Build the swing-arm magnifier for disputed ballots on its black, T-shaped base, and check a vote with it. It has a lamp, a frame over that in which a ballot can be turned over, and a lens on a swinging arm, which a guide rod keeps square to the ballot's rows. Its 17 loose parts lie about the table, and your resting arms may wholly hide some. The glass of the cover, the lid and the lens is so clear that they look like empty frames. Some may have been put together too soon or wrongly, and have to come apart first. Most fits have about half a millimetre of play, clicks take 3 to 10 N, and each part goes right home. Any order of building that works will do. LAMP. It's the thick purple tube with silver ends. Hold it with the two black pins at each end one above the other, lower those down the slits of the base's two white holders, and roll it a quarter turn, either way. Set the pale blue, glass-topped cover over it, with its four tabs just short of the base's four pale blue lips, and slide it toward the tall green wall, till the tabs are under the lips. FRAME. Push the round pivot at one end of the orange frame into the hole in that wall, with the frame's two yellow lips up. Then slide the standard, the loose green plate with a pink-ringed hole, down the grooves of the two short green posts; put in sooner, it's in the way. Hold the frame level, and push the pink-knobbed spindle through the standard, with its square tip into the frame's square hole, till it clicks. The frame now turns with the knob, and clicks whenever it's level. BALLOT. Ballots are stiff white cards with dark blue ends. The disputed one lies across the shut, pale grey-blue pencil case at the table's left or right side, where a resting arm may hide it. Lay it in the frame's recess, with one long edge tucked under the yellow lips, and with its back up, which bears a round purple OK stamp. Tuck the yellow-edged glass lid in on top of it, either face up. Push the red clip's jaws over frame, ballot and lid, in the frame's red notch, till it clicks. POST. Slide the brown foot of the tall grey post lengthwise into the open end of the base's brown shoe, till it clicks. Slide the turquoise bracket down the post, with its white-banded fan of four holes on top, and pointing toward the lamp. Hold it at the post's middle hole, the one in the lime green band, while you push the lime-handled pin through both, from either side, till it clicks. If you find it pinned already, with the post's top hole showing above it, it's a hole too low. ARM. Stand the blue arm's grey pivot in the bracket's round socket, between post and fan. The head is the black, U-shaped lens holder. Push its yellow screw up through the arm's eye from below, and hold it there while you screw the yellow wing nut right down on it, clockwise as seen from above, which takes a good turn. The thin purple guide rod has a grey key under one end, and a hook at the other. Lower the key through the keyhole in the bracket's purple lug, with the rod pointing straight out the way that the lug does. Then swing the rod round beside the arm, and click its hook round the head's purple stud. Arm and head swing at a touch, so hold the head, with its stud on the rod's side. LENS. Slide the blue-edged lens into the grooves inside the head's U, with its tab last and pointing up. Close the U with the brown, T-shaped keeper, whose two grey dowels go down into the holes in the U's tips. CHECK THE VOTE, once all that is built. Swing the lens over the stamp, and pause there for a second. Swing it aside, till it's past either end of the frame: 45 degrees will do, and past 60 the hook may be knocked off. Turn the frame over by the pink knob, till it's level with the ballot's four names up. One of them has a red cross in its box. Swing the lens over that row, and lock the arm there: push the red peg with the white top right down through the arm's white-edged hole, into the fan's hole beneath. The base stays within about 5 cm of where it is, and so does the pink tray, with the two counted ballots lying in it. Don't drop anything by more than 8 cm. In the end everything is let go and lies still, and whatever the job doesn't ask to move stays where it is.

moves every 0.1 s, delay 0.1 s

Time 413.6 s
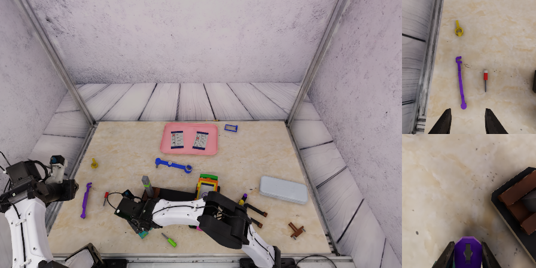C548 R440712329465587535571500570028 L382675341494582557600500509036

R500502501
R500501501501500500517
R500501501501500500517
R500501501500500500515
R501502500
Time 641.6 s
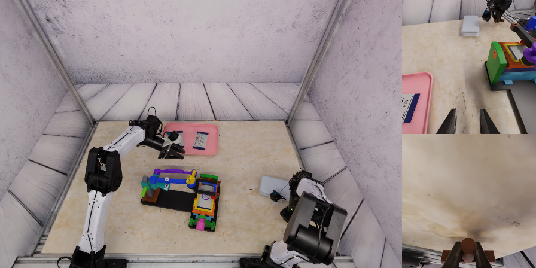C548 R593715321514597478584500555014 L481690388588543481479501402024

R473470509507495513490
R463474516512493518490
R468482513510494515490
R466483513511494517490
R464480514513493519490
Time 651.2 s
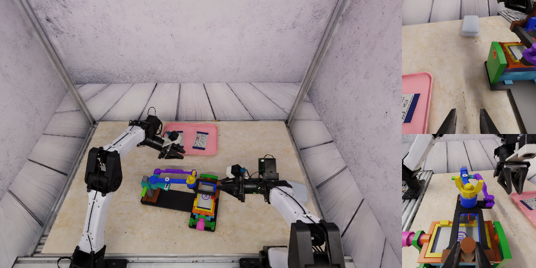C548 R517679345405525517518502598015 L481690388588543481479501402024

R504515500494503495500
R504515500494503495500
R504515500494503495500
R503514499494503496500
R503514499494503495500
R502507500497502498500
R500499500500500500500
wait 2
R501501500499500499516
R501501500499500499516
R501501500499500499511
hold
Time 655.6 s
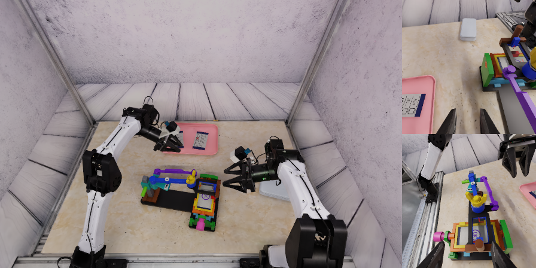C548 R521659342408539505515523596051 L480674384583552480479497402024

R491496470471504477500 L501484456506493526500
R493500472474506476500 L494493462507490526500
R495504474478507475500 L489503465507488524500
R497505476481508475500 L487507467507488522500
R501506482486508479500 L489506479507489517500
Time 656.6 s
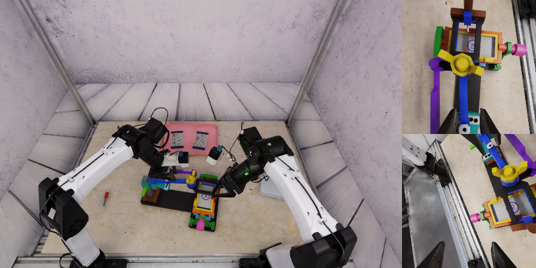C548 R513655327433573487540551576051 L476670349551586493492497400024

R501505491497517476500 L506519508501497501500
R501504493499520476500 L505512508
R502503498502524478500 L505506508
R501501502505527480500 L504506507
R501500504508529482500 L503506506
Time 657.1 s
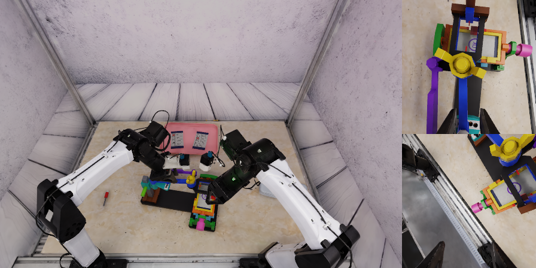C548 R510656322451587490562542566051 L477673349551586495495498400024

R500499506510530484500 L503506505
R497499509511531486500 L502506504
R494499512512532488500 L501504503
R492499513514533490500 L500503502
R490500514515534492500
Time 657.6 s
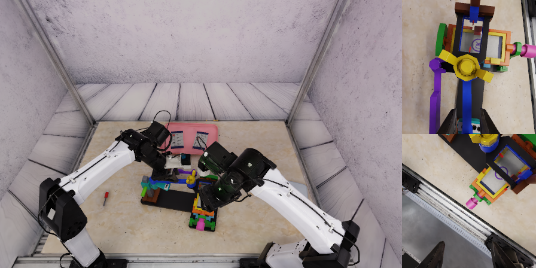C548 R508657317469595505584525548051 L478674350550586497495499400024

R488502514516534493500
R486503514517534495500
R485508512518533494500
R486512510519532493500
R486520508520529491500
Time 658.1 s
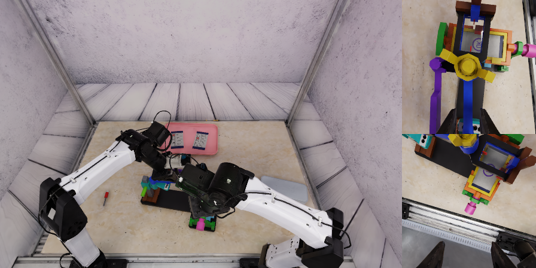C548 R503661315485596522597510522051 L478675350550587497496499400024

R487526507521527489500
R491533505520523486500
R494537504520519483500
R499527506517514487500
R502526505519511486500
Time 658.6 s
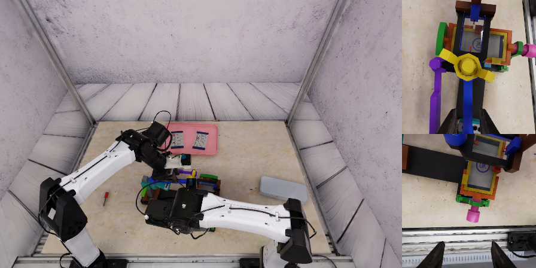C548 R496674312509593535600491499051 L478675350550587497496499400024

R504525504520509486500
R505520504518506487500
R506521503518504486500
R507516504518503488500
R507515503518501487500
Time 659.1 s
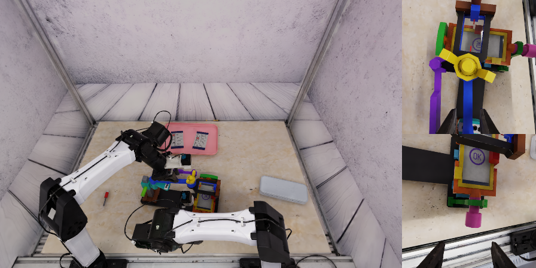C548 R495684309526586543597477488051 L478675350550587497496499400024

R507512504516500488500
R507509506514499487500
R508506507512498486500
R508504507510496485500
R507500507509496486500
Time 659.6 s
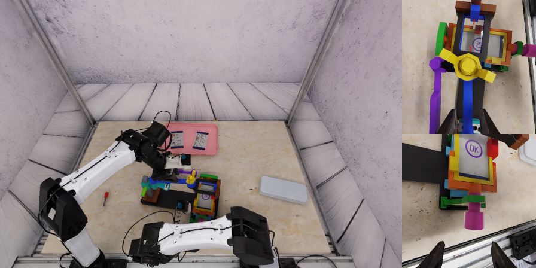C548 R495692308538579549593466483051 L478675350550587497496499400024

R509496509507496486500
R511493511505496485500
R515495513503495485500
R514494512503495486500
R514492511504496488500
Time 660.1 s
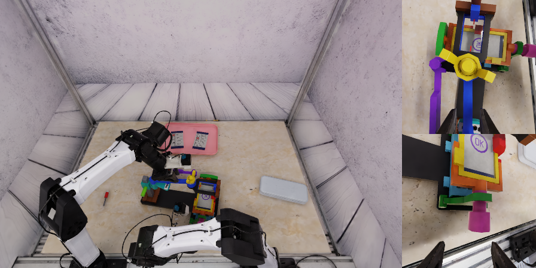C548 R495695308542577548590460485051 L478675350550587497496499400024

R513491509505496489500
R512490507505496490500
R512490507505496490500
R512490507505496490500
R512490507505496490500
R512490506504497491500
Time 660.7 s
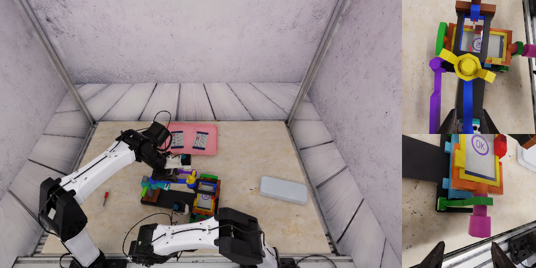C548 R495696309543576549590458486051 L478675350550587497496499400024

R513490504503498491500
R513491502502499491500
R514491500501499492500
R514492499500500492500
R515492499499500492500
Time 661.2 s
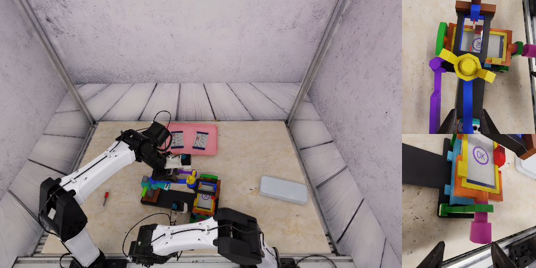C548 R494695311542573553590458486051 L478675350550587497496499400024

R515493499499501492500
R515493498499500492500
R514493498499500492500
R514493498499500492500
R514492499499501492500
R513492498499500492500
R513492498499500492500
R513492498499500492500
R514492499499501492500
R514492499499501492500
R513492498499500492500
R513492498499500492500
R513492498499500492500
R514492499499501492500
R514492499499500492500
R513492499499500492500
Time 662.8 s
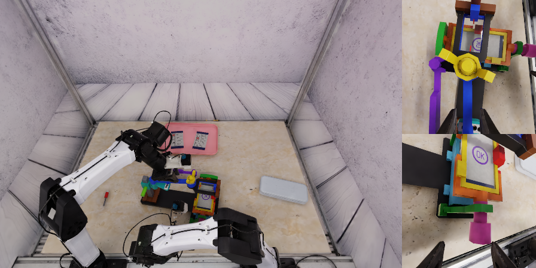C548 R495695311543573553589458486051 L478675350550587497496499400024

R513492499499500492500
R513492499499500492500
R513491499500500492500 L504504501501500500500
R513491499500500492500 L508509502
R513491500500500492500 L508508503
R513491500500500492500 L509508504
R513491500500500492500 L509507504503499499500
R513491499500500492500 L508507504503499499500
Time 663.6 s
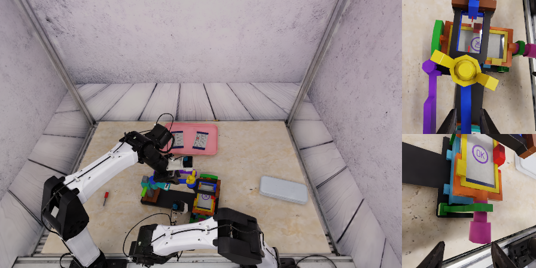C548 R495696311543573553589457486051 L479678350549587495495497400024

R513491500500500492500 L508507503
R513491500500500492500 L508505504503499500500
R513491500500500492500 L507504504
R513491499500500492500 L507504504
R513491499500500492500 L506505504
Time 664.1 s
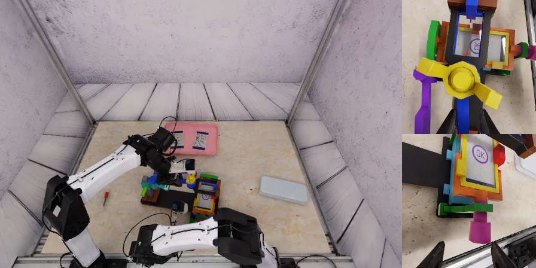C548 R495696311543573553589457486051 L481681349549587495494497400024

R513491500500500492500 L505505505
R513491500500500492500 L504503505
R513491500500500492500 L503501505
R513492499500500492500 L502500505
R513492500500500492500 L502500504
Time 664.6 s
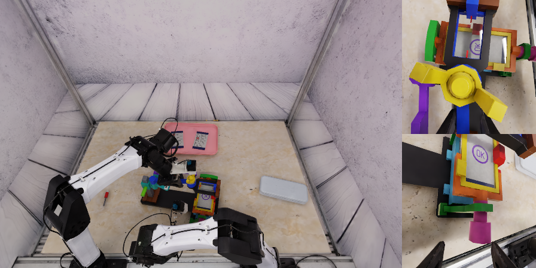C548 R495696311543573553589457486051 L482682349549587495495497400024

R513491500500500492500 L502500504
R513491500500500492500 L502500504
R513492499500500492500 L501499503
R513492500500500492500 L501499502
R513492500500500492500
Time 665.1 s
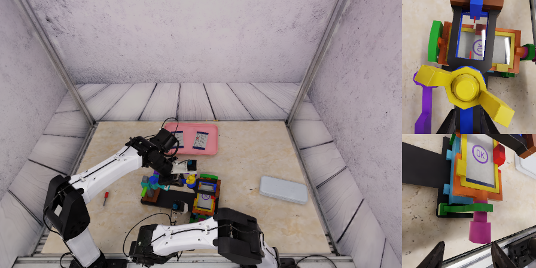C548 R495696311543573553589457486051 L482682350549587497496499400024

R513491500500500492500
R513491499500500492500
R513492499499500492500
R514492500499500492500
R513492500499500492500
R513492499499500492500
R513492499499500492500
R513492499499500492500
R513492499499500492500
R513492499499500492500
R513492499499500492500
R513492499499500492500
R513492498499500492500
R514492498499500492500
R514492499499500492500
R514492499499500492500 L500499500500501499495
R514492499500500492500 L500499500500501499495
R514492498500500492500 L500499500500501499495
R514492499500500492500 L500499500500500499495
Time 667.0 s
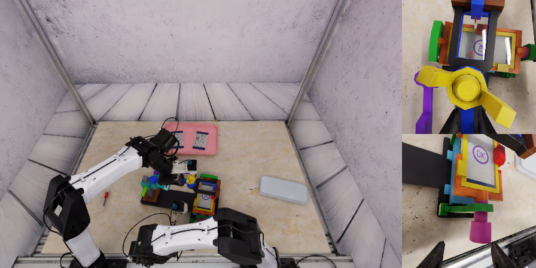C548 R495695311543573553590458486051 L482682350549587498496500400020

R514492499499500492500 L500499500500500499495
R514492499499500492500 L500499500500500499495
R514492499500500492500 L500500500500500499495
R514492499500500492500 L500499500500500499495
R514492499499500492500 L501500499500501499495
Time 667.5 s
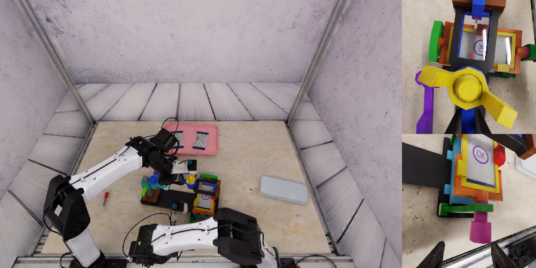C548 R495695311543573553590458486051 L482682350549587498496500400012

R514492499499500492500 L501500499500500500495
R514492499500500492500 L501500499500500500495
R514492499500500492500 L500500499500500500509
R514492499500500492500
R514492500500500492500
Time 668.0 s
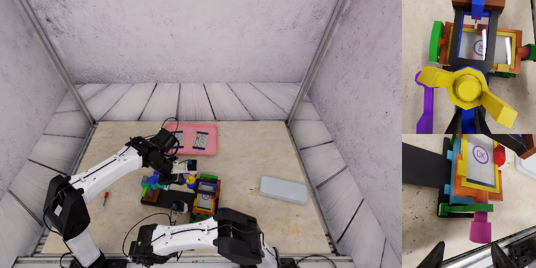C548 R495695311543573553590458486051 L482682350549587498496500400012

R514492500499500492500
R514492500499500492500
R514492499500500492500
R514492499499500492500
R514492499499500492500
R513492500500500492500
R513492499500500492500
R513492499499500492500
R513492499500500492500
R513492499500500492500
R513492499500500492500
R513492500499500492500
R513492500499500492500
R513492499500500492500
R513492499500500492500
R513492499499500492500
R514492500499500492500
R513492499500500492500
R513492499500500492500
R513492499499500492500
R514492500499500492500
R513492499500500492500
R513492499500500492500 L500499497500503501500
R513492499500500492500 L500498494501506501500
R513492500499500492500 L500497492501508502500
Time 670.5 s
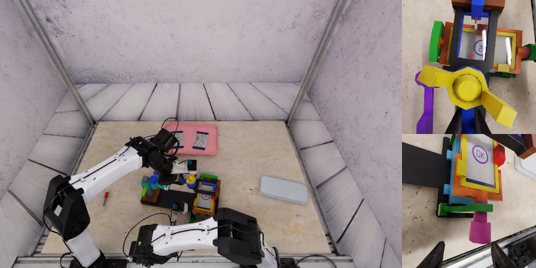C548 R495695311543573553589458486051 L482682350549587498495500400012

R513492499499500492500 L499498490501510502500
R513492499500500492500 L499500489501511502500
R513492499500500492500 L500500491501509501500
R513492499499500492500 L500500493501507501500
R513492500499500492500 L500500495501505501500
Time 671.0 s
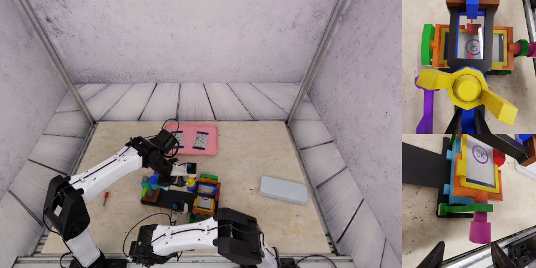C548 R495695311543573553589458486051 L482682348549587494487501401012

R513492499500500492500 L500500496501504501500
R513492499500500492500 L500500496500503501500
R513492499500500492500 L500500497500503502500
R513492500499500492500 L500500497
R513492500500500492500
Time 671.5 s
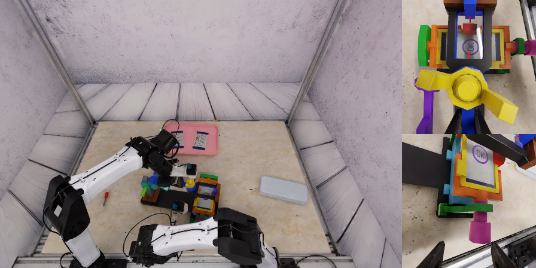C548 R495695311543573553589458486051 L482682347549587493484501401012

R513492499500500492500
R513492499499500492500 L502500501
R514492499499500492500 L502500502
R513492500500500492500 L502500502
R513492499500500492500 L502500502
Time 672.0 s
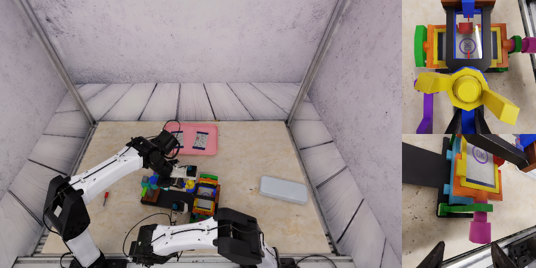C548 R495695311543573553589458486051 L482682346547588493482501402012

R513492499499500492500 L501500502
R513492499499500492500
R513492499500500492500
R513492499500500492500
R513492499499500492500
R513492500499500492500
R513492499500500492500
R513492499500500492500
R513492499499500492500
R514492500499500492500
R513492499500500492500
R513492499500500492500
R513492499499500492500
R514492500499500492500
R513492499500500492500
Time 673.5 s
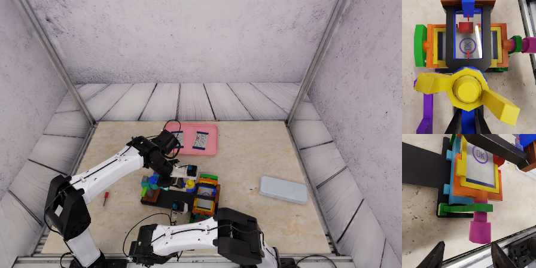C548 R495695311543573553589458486051 L482682346547588492483501402012

R513492499500500492500
R513492499500500492500
R514492500500500492500
R513492500500500492500
R514492499499500492500
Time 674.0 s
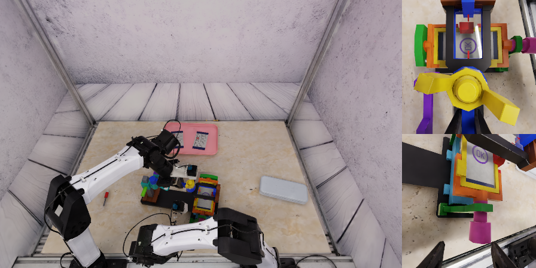C548 R495695311543573553589458486051 L482682347547588492483501401012

R513492499499500492500
R513492499500500492500
R513492499499500492500
R514492499499500492500
R514492500499500492500
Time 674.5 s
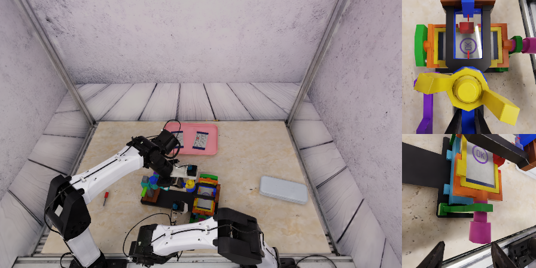C548 R495695311543573553589458486051 L482682347547588492483501401012

R513492499499500492500 L500500512501491500500
R513492499499500492500 L500500524502483501500
R513492499499500492500 L499500531502476501500
R513492499500500492500 L498500533502472502500
R513492499500500492500 L496500533502470502500
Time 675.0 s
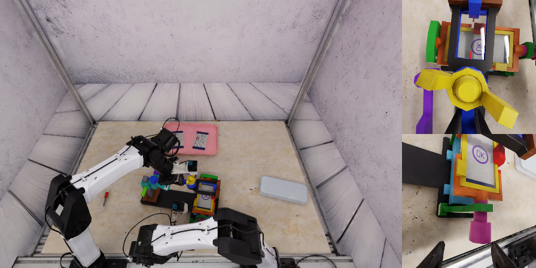C548 R495695311543573553590458486051 L482682350548588498496499400012

R513492499499500492500 L495500533502470502500
R513492499499500492500 L493500532502470502500
R514492499500500492500 L491500532502470502500
R514492499500500492500 L489500531502471502500
R514492499499500492500 L489500529503473502500
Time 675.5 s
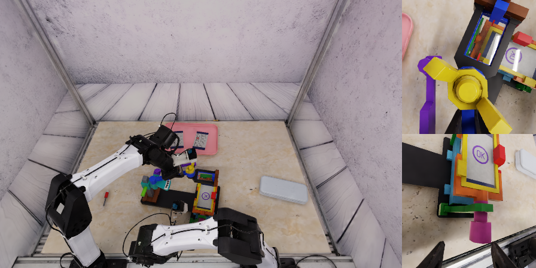C548 R495695311543573553590458486051 L481683360546588512528498404012

R514492500499500492500 L491499523503479502500
R514492499499500492500 L491499520503481502500
R514492499500500492500 L490499518503483502500
R514492499500500492500 L490499518503484502500
R514492499499500492500 L490499517503485502500
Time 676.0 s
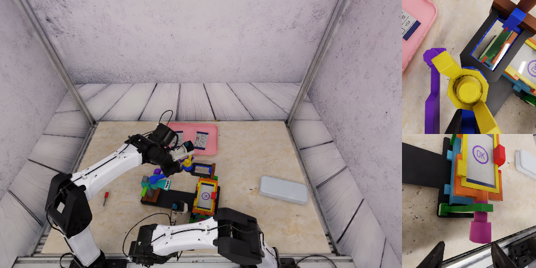C548 R495695311543573553590458486051 L479683365542588521548498412012

R514492499499500492500 L490500516502483502500
R514492499500500492500 L489500515501481502500
R514492499500500492500 L490501514501483502500
R514492499500500492500 L491501511501487502500
R514492500500500492500 L493500508501491503500
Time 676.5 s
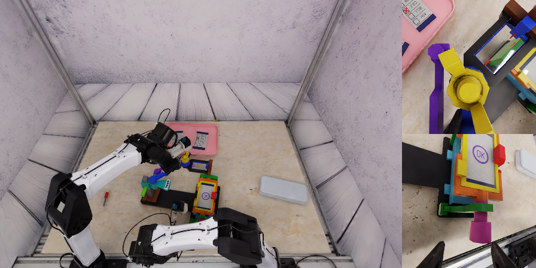C548 R495695311543573553590458486051 L477683369539589526560497420012

R514492500500500492500 L494500506501493503500
R514492500500500492500 L495500505501494503500
R514492499500500492500 L495500505502495502500
R514492499500500492500 L495500504502496502500
R514492499500500492500 L496500503502497502500
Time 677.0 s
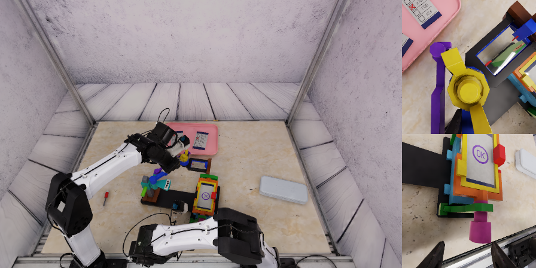C548 R495695311543573553590458486051 L476683370537589528564497423012

R514492500499500492500 L497500502
R513492500499500492500 L498500501
R513492500499500492500
R513492499499499492500
R513492499499499492500
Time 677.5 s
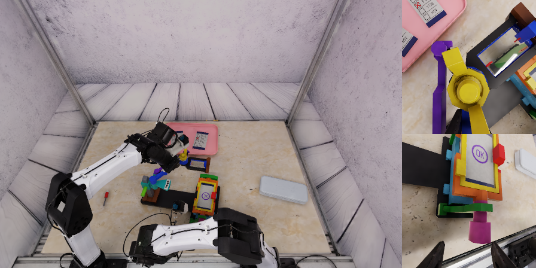C548 R495696311543573553589458486051 L475683371535589529567498425012

R513492499499499492500
R513491499499500492500
R512491499500500492500
R512492499500500492500
R513491499500500492500
R513491500500500492500
R513492500500500492500
R513491500499500492500
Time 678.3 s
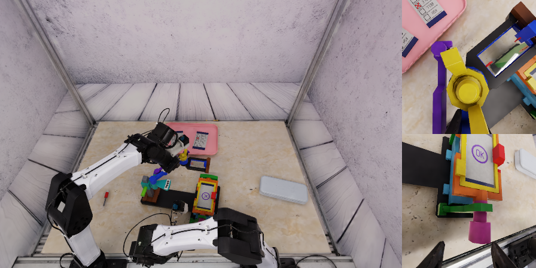C548 R495696311543573553589457486051 L475683371535589530566499425012

R513491499499500492500
R513492499500500492500
R512492499500500492500
R513492499500500492500
R513491500500500492500
R519490502500500490500
R526488504501500489500
R530488505501500487500
R530488506501500486500
R524494508501500487500
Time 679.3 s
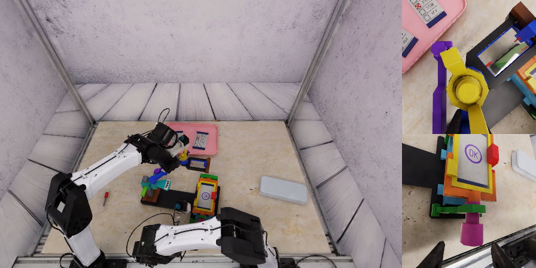C548 R498695311544572553589456486051 L475683371535589530566500425012

R519498507501500487500
R516500506501499488500
R516502506500499487500
R517504507500499487500
R516504507500500488500
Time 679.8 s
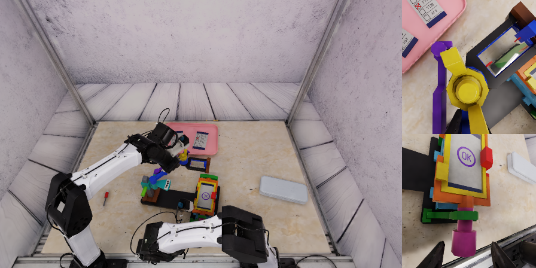C548 R501695313547571553587453486051 L475683371535589530566500425012

R515505506499500487500
R514505506498500488500
R513505504499500488500
R512504503499500489500
R510503502499499490500
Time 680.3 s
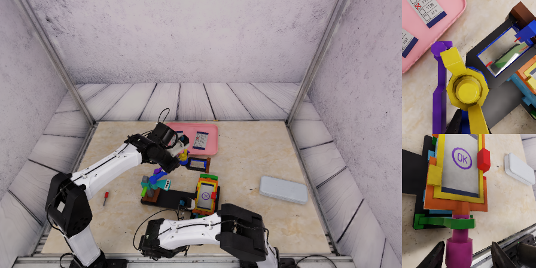C548 R503696314550569552585450485051 L475683371535589530566500425012

R510503502499499490500
R510503502500499490500
R510503502500500491500
R510502501500500492500
R508498501500500493500
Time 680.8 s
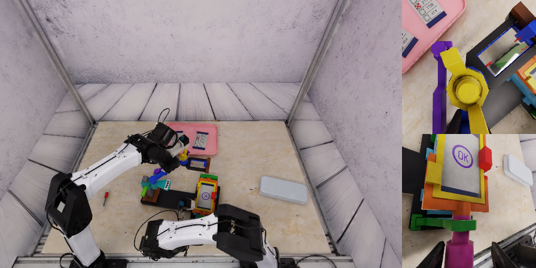C548 R503697315552568552583447486051 L475683371535589530566500425012

R506496500500500495500
R506495500500500496500
R506495499500500496500
R506494499499500496500
R506494499499500496500
R506495499499500496500
R506494499499500496500
R506494499499500496500
R506495499499500496500
R506494499500500496500
R506495499500500496500
R506495499500500496500
R506495499500500496500
R506495499500500497500
R506495499500500496500
R506495499500500496500
R506495499500500496500
R503495499500500498500
R500496499499500500500
R499497499
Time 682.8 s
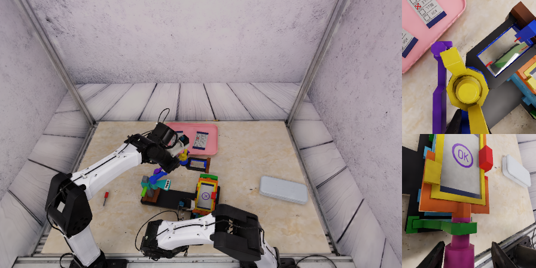C548 R504698315553567552583445486051 L475683371535589530566500425012

R499498499
hold
R501499499
R502499499
R502499499
R502499499
R502499499
R502499499
R502499499
R502499499
R502499499
R503499499
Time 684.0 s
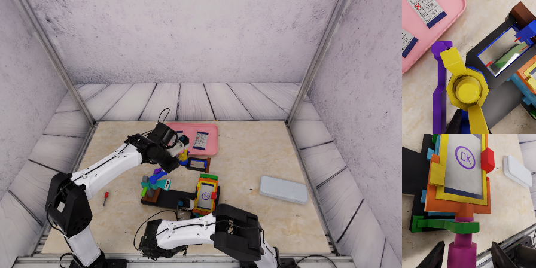C548 R503698315552567552583446486051 L475683371535589530566500425012

R503499499
R503499499
R503499499
R503499499
R503499500
R503499500
R503499500
R503499500
R503499500
R502499500
R503499500
R503499500
R503499500
R502499500
R503499500501500499495
R502499500501500499495
R502499500501500499492
R501498500501500500492
R501498500501500500492
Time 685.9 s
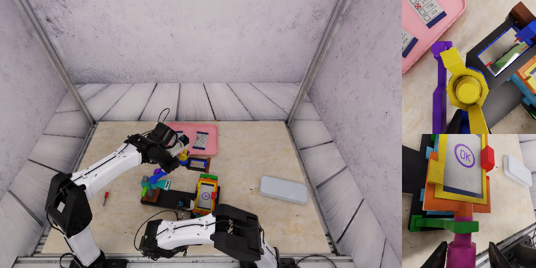C548 R503698315552567552583446487043 L475683371535589530566500425012

R501498500501500500492
R501498500501500500492
R501498500501500499492
R502498500500500499492
R503497500500500498492
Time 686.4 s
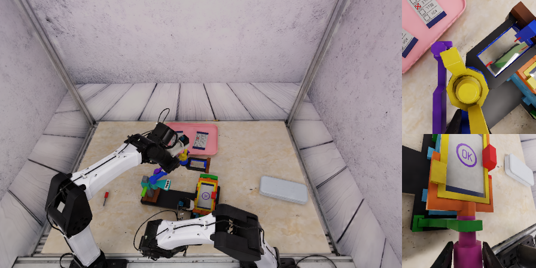C548 R503698315552568552584447486031 L475683371535589530566500425012

R504497500500500498495
R504497500500500498495
R504497500500500498506
R504497500
R504497500
R504497500
R504497500
R504497500
R504497499
R503497499
R504497499
R504497500
R504497500
R504497499
R503497499
R504497499
R504497499
R504497500
R504497500
R504497499
R503497499
R504497499
R504497500
R504497500
R503497499
R504497499
R504497499
R500498500502500506500
R496500500504500514500
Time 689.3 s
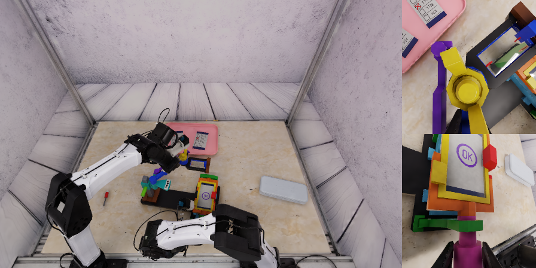C548 R503698315551568553584448486030 L475683371535589530566500425012

R495500500505500521500
R494501500505500525500
R493501500505500526500
R493500501505501526500
R493500501505501525500
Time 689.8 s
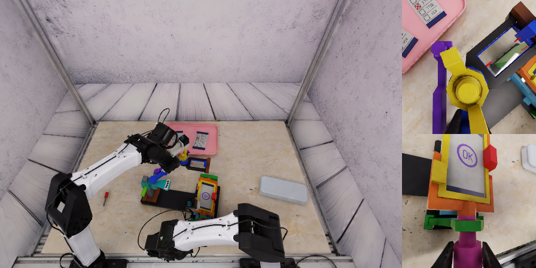C548 R502699315532577556595472485030 L475683371535589530566500425012

R493499501506501525500
R492499501506501525500
R492499502506501525500
R492499502505501524500
R492499502505501525500
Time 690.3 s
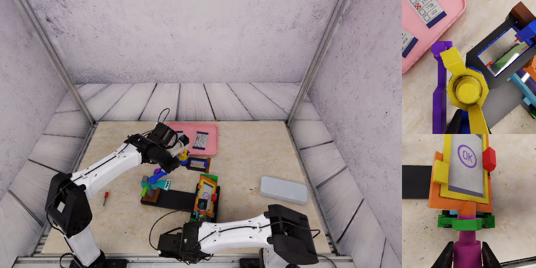C548 R502698315508580559599502484030 L475683371535589530566500425012

R492498502505501525500
R492498502506501525500
R492497502506501524500
R492496502506501524500
R492496502506501524500
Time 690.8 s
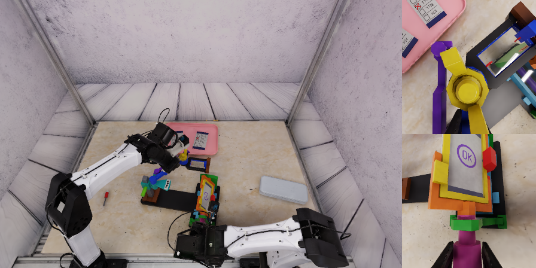C548 R501698315485576563593532484030 L475683371535589530566500425012

R492495502506501525500
R492495502506501525500
R492494502506501525500
R493496502507501524500
R493498502506501523500
